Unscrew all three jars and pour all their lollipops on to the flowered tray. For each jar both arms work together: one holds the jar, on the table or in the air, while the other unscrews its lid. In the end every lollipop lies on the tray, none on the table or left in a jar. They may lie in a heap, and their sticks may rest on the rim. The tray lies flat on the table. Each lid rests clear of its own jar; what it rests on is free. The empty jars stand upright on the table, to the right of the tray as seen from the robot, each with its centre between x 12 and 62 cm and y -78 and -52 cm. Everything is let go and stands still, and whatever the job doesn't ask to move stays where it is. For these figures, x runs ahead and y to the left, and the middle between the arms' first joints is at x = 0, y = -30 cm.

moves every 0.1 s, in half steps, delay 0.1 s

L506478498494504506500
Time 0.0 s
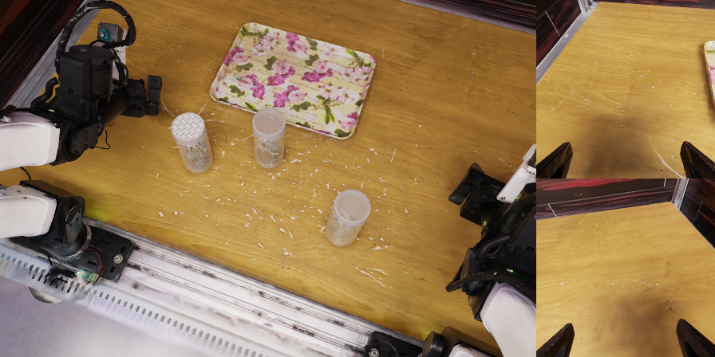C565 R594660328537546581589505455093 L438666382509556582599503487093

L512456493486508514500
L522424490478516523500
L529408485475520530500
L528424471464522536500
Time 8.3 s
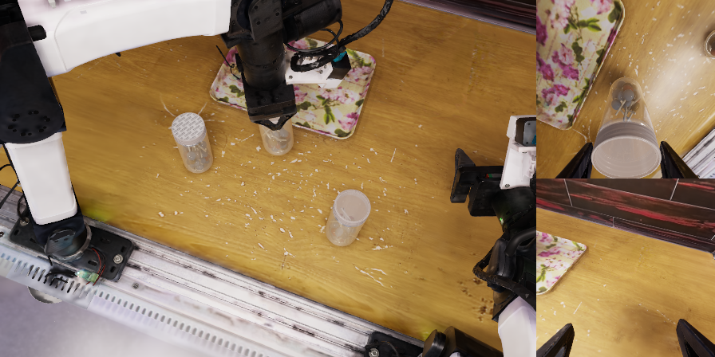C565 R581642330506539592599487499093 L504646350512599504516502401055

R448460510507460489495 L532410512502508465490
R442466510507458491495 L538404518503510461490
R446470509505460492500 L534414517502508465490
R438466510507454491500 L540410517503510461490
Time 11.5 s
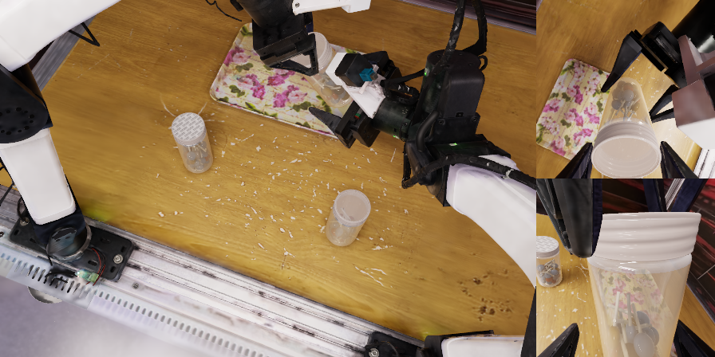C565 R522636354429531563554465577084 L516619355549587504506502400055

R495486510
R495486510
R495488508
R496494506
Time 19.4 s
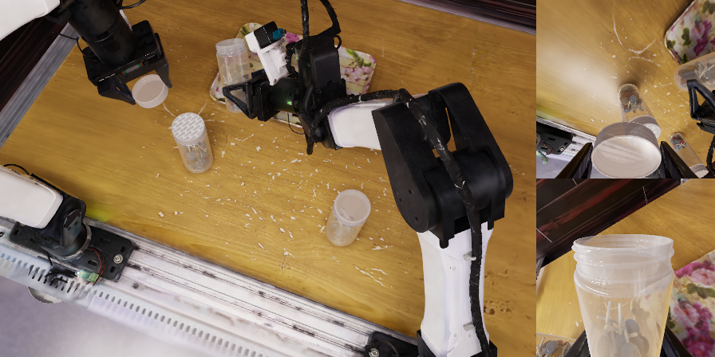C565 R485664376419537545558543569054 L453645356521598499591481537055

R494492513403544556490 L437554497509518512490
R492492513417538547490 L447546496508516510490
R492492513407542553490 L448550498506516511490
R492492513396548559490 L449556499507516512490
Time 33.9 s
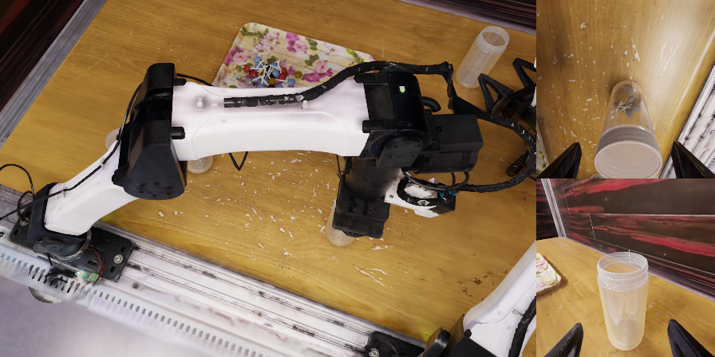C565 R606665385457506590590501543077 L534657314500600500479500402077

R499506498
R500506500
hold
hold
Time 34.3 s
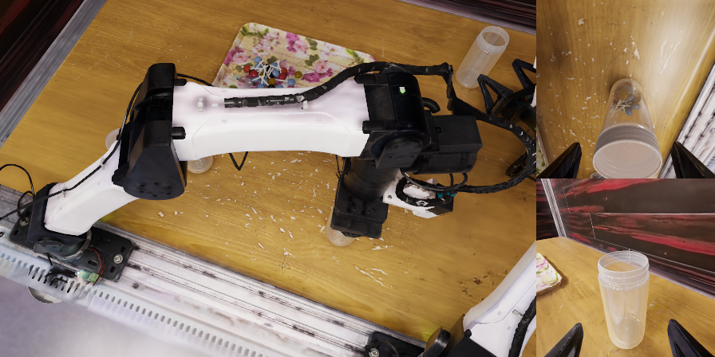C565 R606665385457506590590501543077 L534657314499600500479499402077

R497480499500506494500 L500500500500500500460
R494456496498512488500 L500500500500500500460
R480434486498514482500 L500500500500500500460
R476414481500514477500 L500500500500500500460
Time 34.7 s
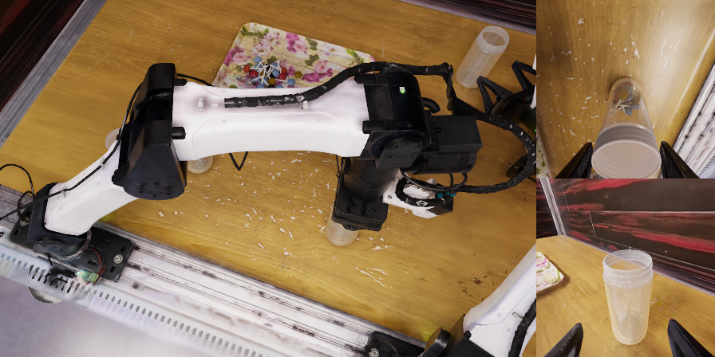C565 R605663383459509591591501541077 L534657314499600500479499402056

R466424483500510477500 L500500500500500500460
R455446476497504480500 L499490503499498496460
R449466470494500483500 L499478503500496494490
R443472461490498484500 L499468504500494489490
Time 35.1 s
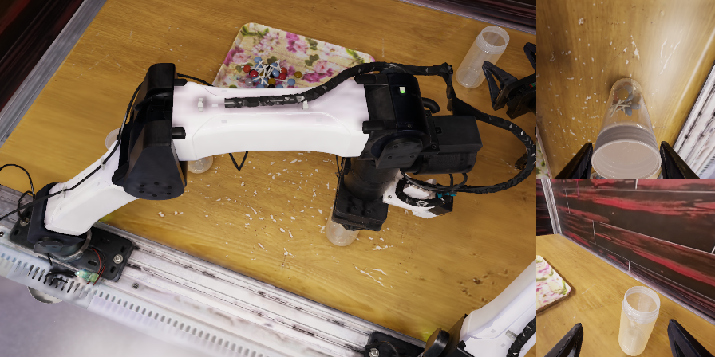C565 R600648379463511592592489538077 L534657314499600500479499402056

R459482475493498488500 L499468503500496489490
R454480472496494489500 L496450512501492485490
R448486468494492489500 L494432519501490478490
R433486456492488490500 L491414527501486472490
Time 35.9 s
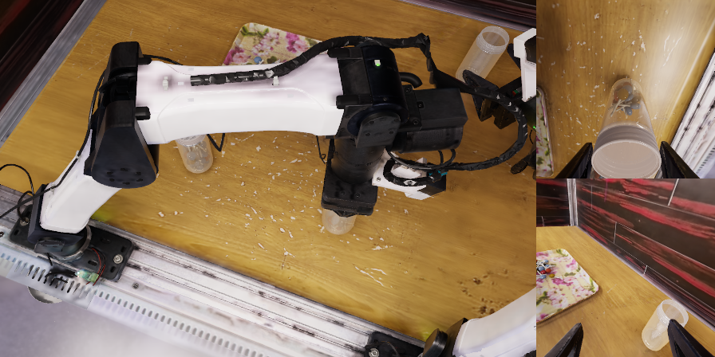C565 R585638367458518589587478545077 L530650317506600500483501401056

R440488464495482493500 L500420540501488468490
R438488463498480494500 L500418542500490466490
R434496458496480495500 L499422543500490466490
R420496448494476494500 L491420552500490466490
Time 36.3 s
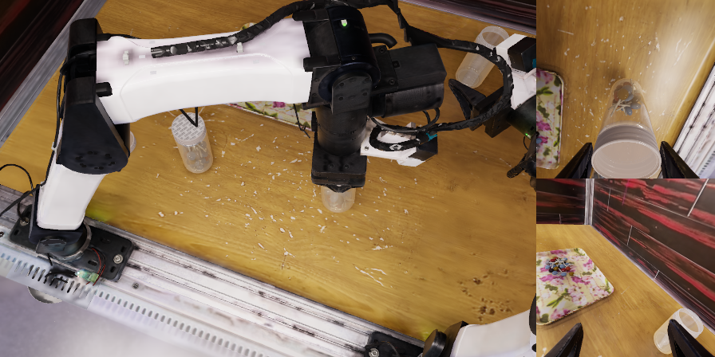C565 R576635361453521586582474552077 L527643324513599501490503401056

R435492462496480495500 L498426541499492468490
R436492466498480494500 L498422541500494466490
R429500464494480496500 L496424542500496466490
R414500457494476494500 L491422550500494466490
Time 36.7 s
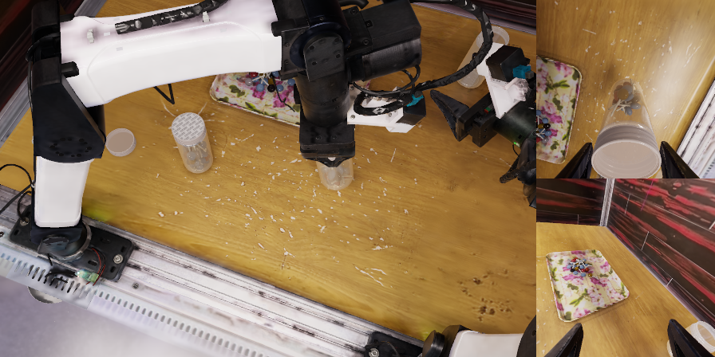C565 R567632355446523581575471559077 L524638331520598502495503400056

R435498468496482495500 L498428541501496468490
R435500475496484495505 L497426544500496466490
R430508478494484496505 L494428543500498466490
R412508475494482496500 L489424553500496464490
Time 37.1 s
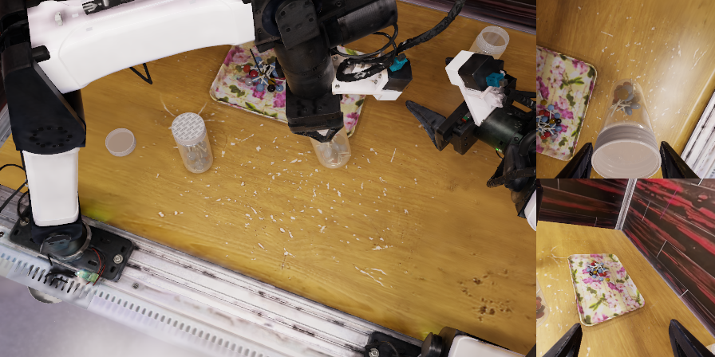C565 R555629350438524575568468566080 L521633339527596502499503400056

R439504484496488495500 L496430542501496468490
R441508496496492495500 L498428537503498467490
R436512506496494495500 L498430535503500467490
R416514509497490492500 L493428541503500467490
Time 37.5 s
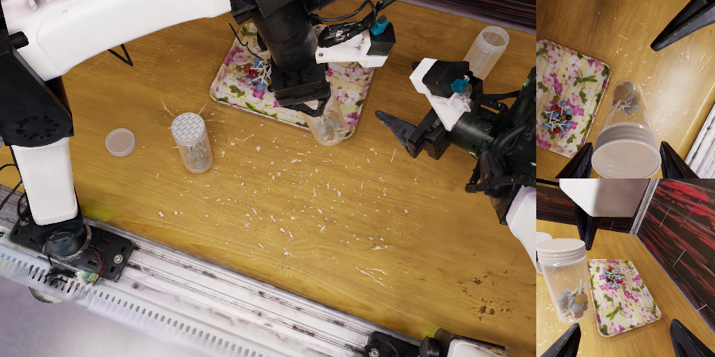C565 R544629347432526569560466572081 L518630346533594502503501400056

R442510510499496496500 L497432537504498469490
R455512523497500497500 L499434528504500471490
R461514533 L506438517505502473490
R454518538497502499500 L505440515505502473490
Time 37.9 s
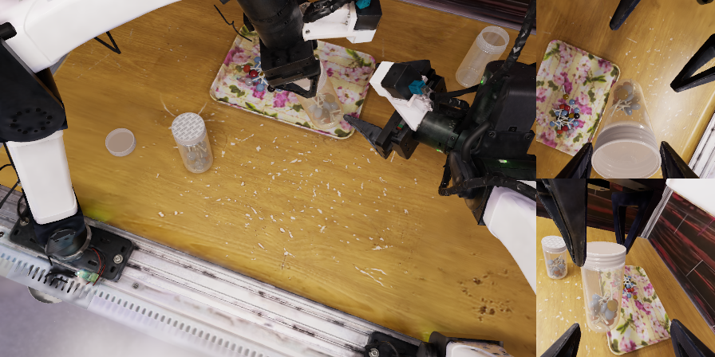C565 R533630347429529564554465576081 L516627352537593502506500400056

R456508537 L503438520505500473490
R471494536504504501500 L504438516505500473490
R478486538506506500500 L506440511506502475490
R481484537505506502500 L510442505506502476490
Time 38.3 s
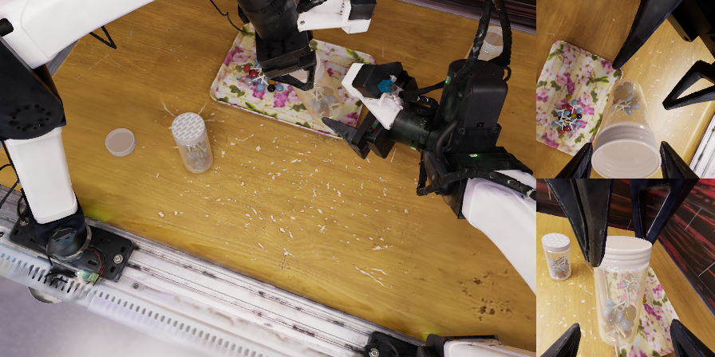C565 R526635349428531562553466578081 L515626354540592502507499400056

R483488534505504502500 L511446502507502478490
R484492531 L511446502507502478490
R484492531 L510446503507502478490
R481492530 L510446503507502478490
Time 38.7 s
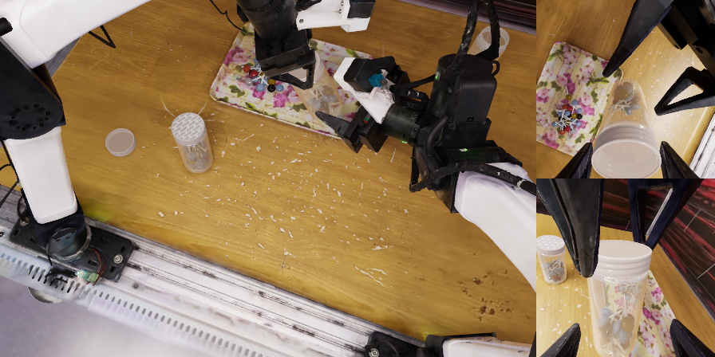C565 R524635351428531563553466578081 L515626354540592502507499400056

R482490528 L510448503508502480490
R487490524 L508460504505500483490
R491488522 L508478504503500490490
R493486522 L506494504
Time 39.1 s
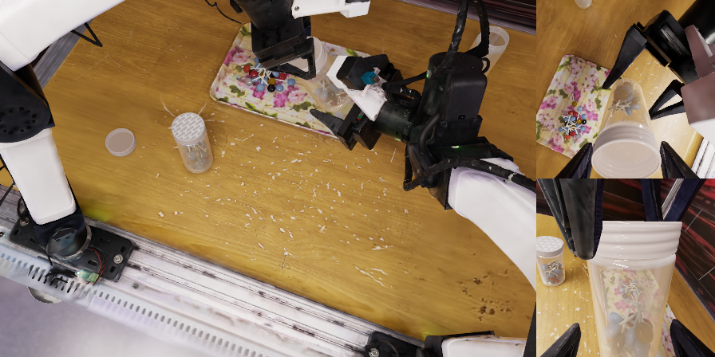C565 R522636353428531563553465578081 L515619354548588504506501400056

R492488520 L503502503
R494488517 L503504501
R494490517 L503504501
R495490515 L501506502
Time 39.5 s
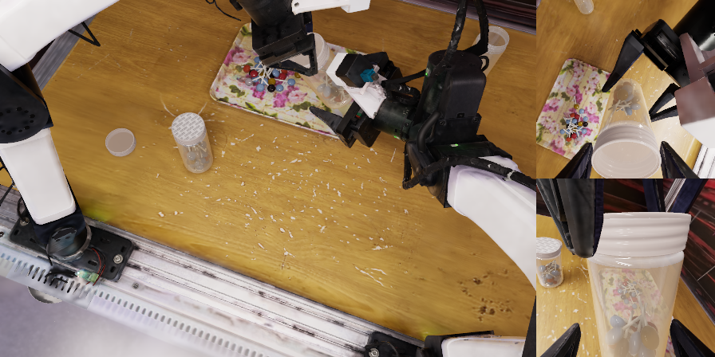C565 R522635354429530563553465577081 L516618354549587504506501400056

R497492510 L501506502
R499496504 L500508500
L500508500
L500508500
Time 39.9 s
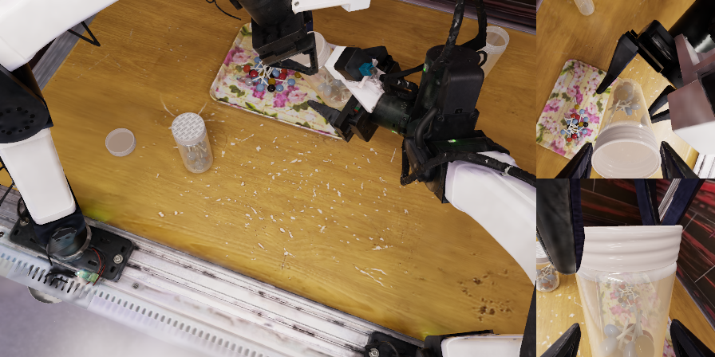C565 R522634355429529564554465576081 L516618355550587504506502400056

L500508500
L500508500
L500508500
L500508500
L500508500
L500506500
L500504500
hold
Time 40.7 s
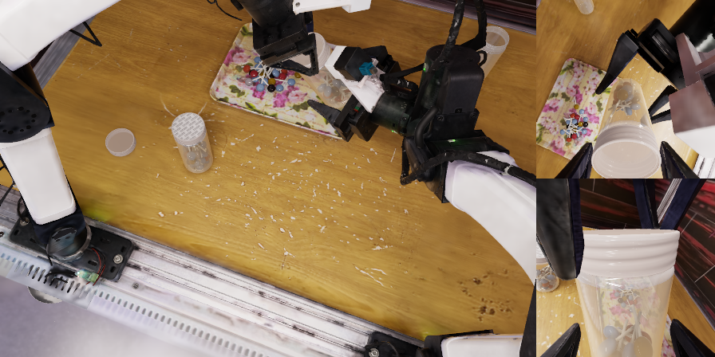C565 R522634355429529564554465576081 L516618355549587504506501400056

hold
hold
hold
R499502498499500498460
R499502498499500498460
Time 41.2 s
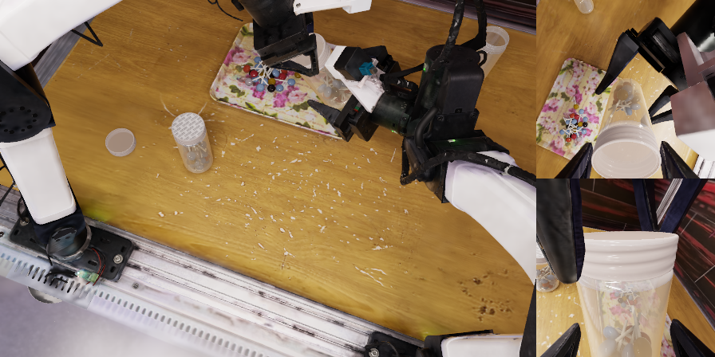C565 R522634355429529564554465576072 L516619355549587504506501400056

R499502498499500498460
R499502498500500500460
R499502498500500500460
R499502498500500500460
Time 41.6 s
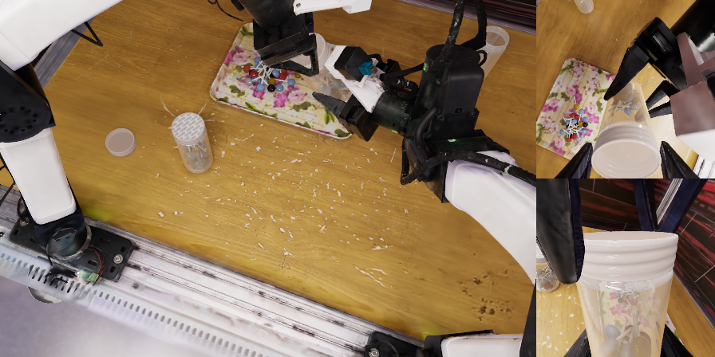C565 R521634355429529564554465576054 L516619355549587504506501400056

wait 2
L497500499478460497490
R502502499 L497500499454418496490
R502504499 L498500501433382492490
R502504499 L500500500423364492490
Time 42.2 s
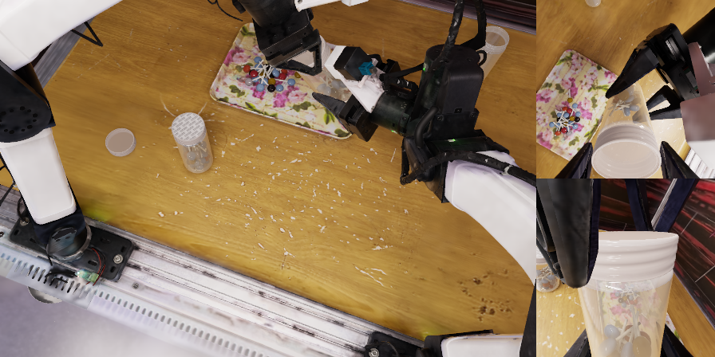C565 R521634355429529564554465576054 L516619355549587504525490404056

R504506501 L500500500416354492490
R504508501 L499500498414352491490
R506510500 L499498498414350491490
R506512500 L501500497413350489490
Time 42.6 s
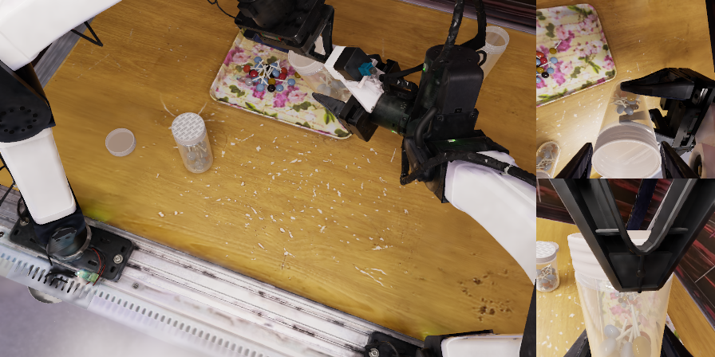C565 R521634355429529564554465576054 L515619355548587504577460450056

R506514500 L502500499413348489490
R504514501 L504498499413348489490
R506516500 L499492498437390491490
R506516498 L497488497459432493490
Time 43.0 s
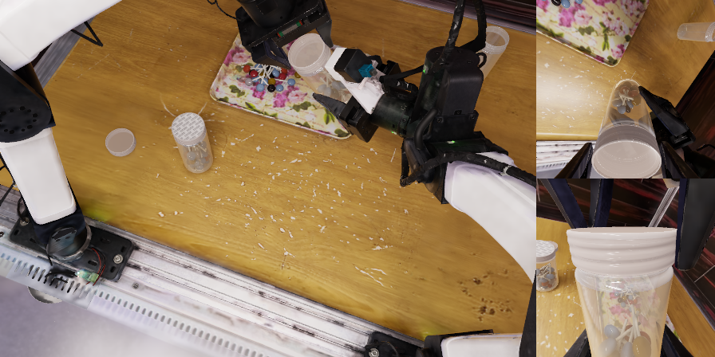C565 R522635355429529564554464576054 L513620355548588505584453528056

R506516498 L496482495479464495490
R504514499 L497484497488482496490
R503510497 L499490496492490496490
R503504497 L496500495494494500490
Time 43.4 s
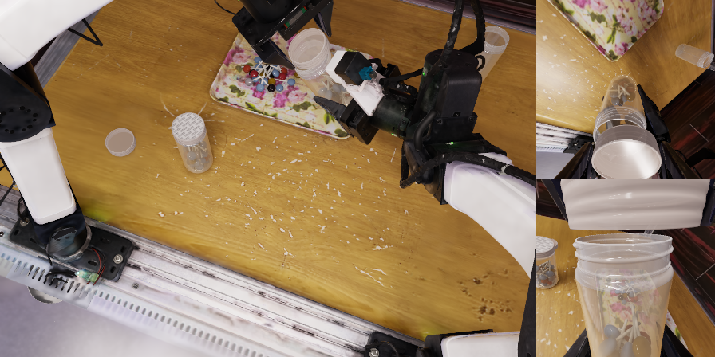C565 R522637355429530564554465576054 L513618355549587505574455549056

L495502498496496501490
L495502498
L495502498
L495502498
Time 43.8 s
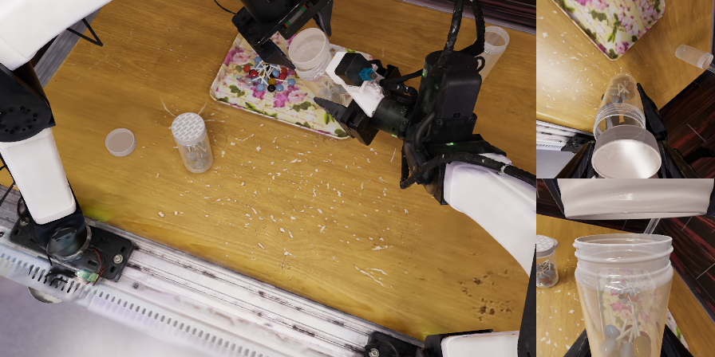C565 R522637355430530564555465576054 L513618354549587505573455551056

L497502499
hold
hold
hold
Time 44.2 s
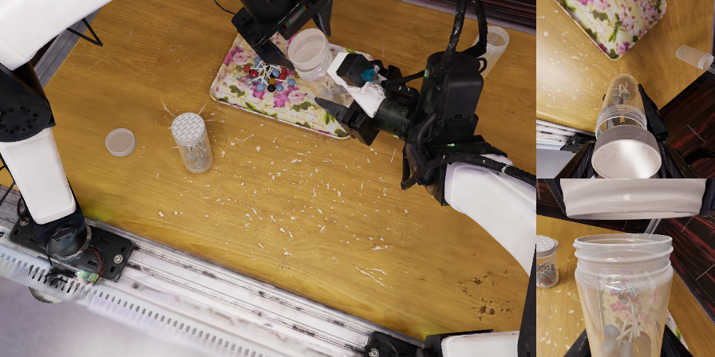C565 R523637355429529564554465576054 L513618354549587505573456552056

hold
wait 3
R491514512491500505490 L469490503500504506490
R480528522483498511490 L443482506502508512490
R469538531476498515490 L417486513504512516490
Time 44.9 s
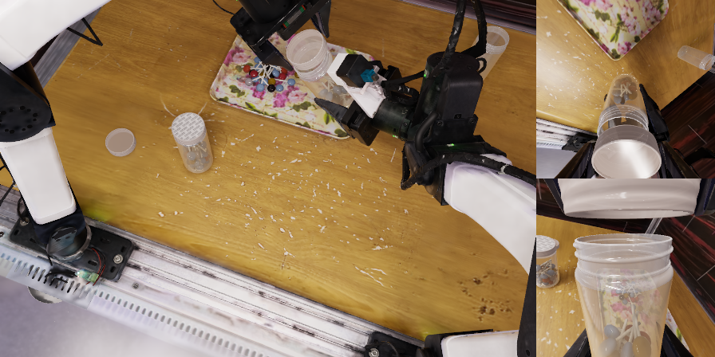C565 R522638355428530563554467577054 L511618355547588504574458552056

R461530538475498518490 L407490514507514514490
R453512540480498520490 L404500511507518514490
R460494531489498517490 L428502501506516511490
R457500533486498516490 L434514505506516511490
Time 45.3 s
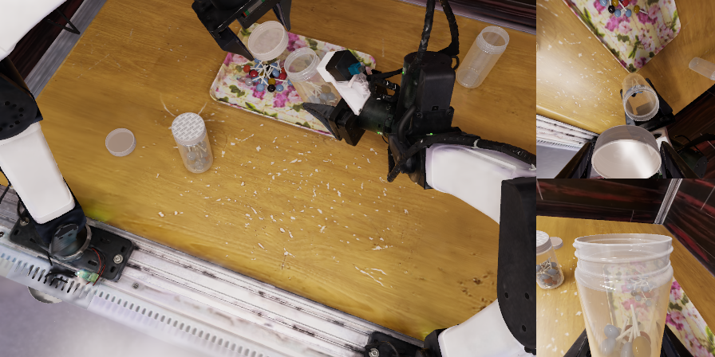C565 R518648360426534558555482581054 L498618358541591504578463550056

R448510534485498516490 L435526509504518511490
R438520542479498518490 L423536515505518513490
R453514530484500514490 L445520512505514509490
R451512530484502514490 L447520511507516508490
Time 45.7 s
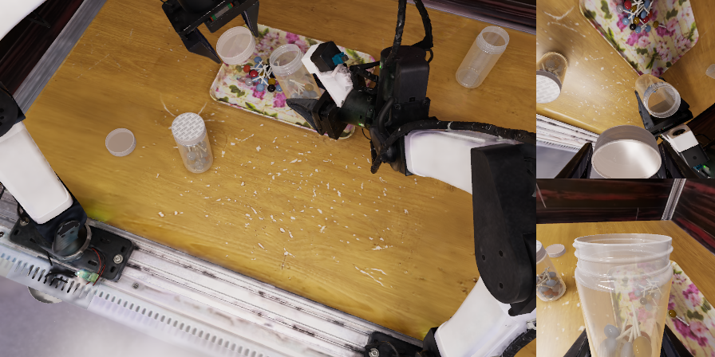C565 R512653364423535554555493583054 L487623360534594502583469547056

R445510537484502514490 L443526512509516507490
R435518545482502515490 L430536517508516510490
R435526543479502514490 L428538524508514510490
R442526538481504511490 L433538526509518507490
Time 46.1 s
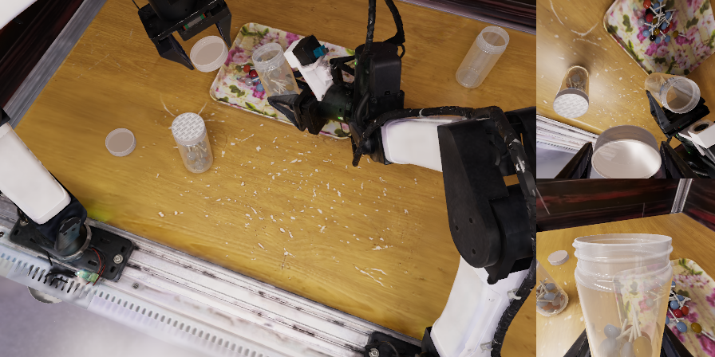C565 R504657368420535549554505584054 L477629362529596499586474543056

R449518536484506510490 L441536526511518507490
R455510533488506509490 L439540524512518509490
R460508530490506508490 L439540526512518509490
R469504526492506507490 L447536524512516509490
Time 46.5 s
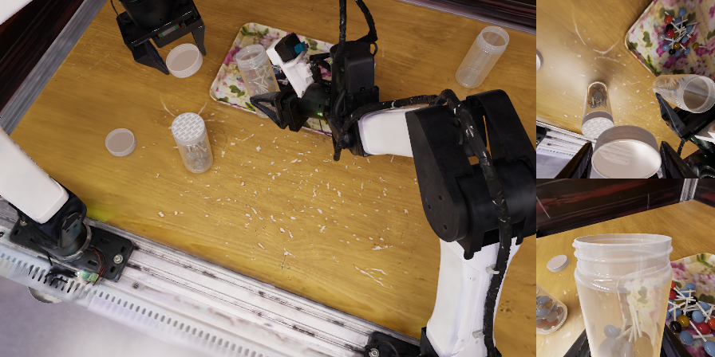C565 R496663372419536545553515583054 L467636365526597498589477540056

R478498521469516520490 L446540526510516509490
R486494516444528533490 L444544527510518511490
R491490516444528533490 L453536523510516509490
R490490514431534540490 L451540522510516511490
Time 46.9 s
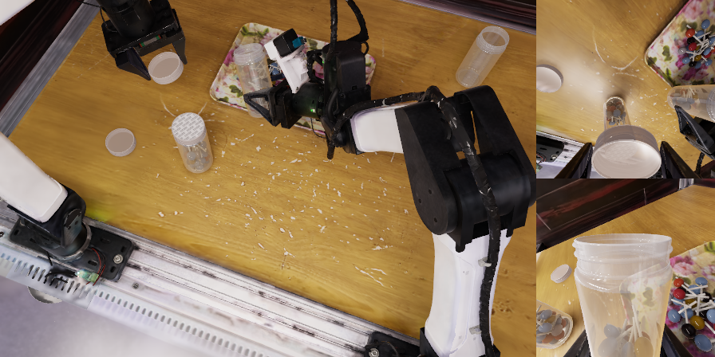C565 R494664373418537545556533576055 L458644367521598498591481536056

R490490514419538546490 L451546524510516511490
R490490514435532538490 L458538519510514509490
R490490514426534542490 L459540521508514510490
R490490514417538547490 L458546526510516509490
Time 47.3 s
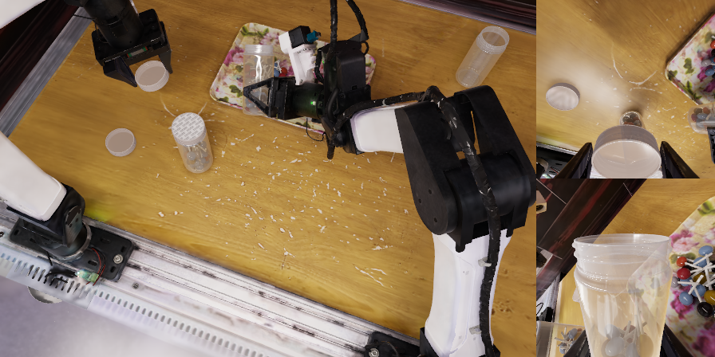C565 R495664374418537545557566550055 L451652369517598498594484532056

R490490514403544554490 L453558523507516512490
R491492512396548559490 L452566522505514515490
R491494512410542550490 L461568523505516515490
R491492512428534541490 L466570523505516513490
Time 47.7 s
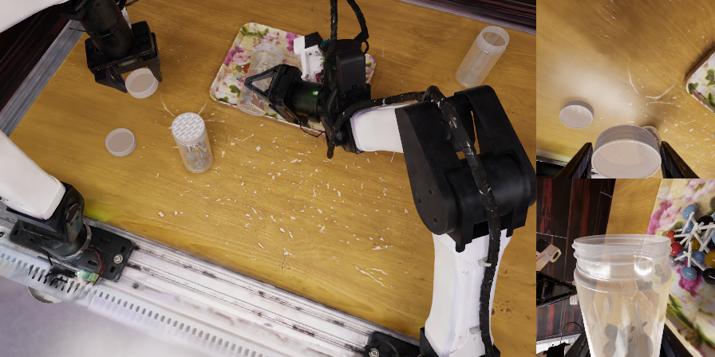C565 R495664374418537544543590504055 L444660371513599499595488527056

R491492512442528534490 L470568522505514513490
R491490512449526529490 L472564523504512511490
R491486512453524528490 L478558521504512511490
R491484512455522527490 L479556518504510511490
